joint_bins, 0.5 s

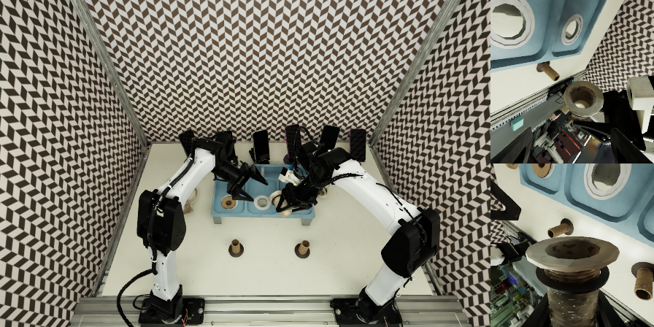R joints 29 99 93 -76 -35 15, 253 -53 204, -18 56 -81, 21 -78 -58, 37. L joints -21 111 102 -73 57 -40, 313 33 222, -24 -81 -54, 37 -59 72, 73. Camera -117 67 892, 63 1 -78, 0 -100 -1

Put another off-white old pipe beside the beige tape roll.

128 128 128 128 127 130 55 128 126 125 131 128 127 199
